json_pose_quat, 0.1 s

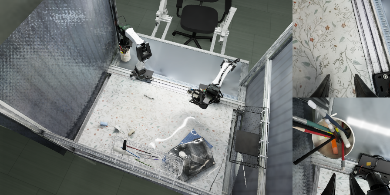R -128 -483 179, -2 -11 -99, -26 96 -10, 24. L 136 168 125, -10 -56 -82, -98 17 0, 38. Camera 866 33 1448, -43 -14 -89, -32 95 0
{"right": {"position": [-0.128, -0.483, 0.179], "rotation": [0.019, 0.129, -0.990, 0.051], "gripper": 0.024}, "left": {"position": [0.136, 0.168, 0.125], "rotation": [0.230, 0.614, -0.731, 0.191], "gripper": 0.038}}

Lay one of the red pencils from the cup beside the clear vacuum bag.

{"right": {"position": [-0.128, -0.484, 0.173], "rotation": [0.019, 0.131, -0.990, 0.052]}, "left": {"rotation": [0.230, 0.613, -0.731, 0.191]}}
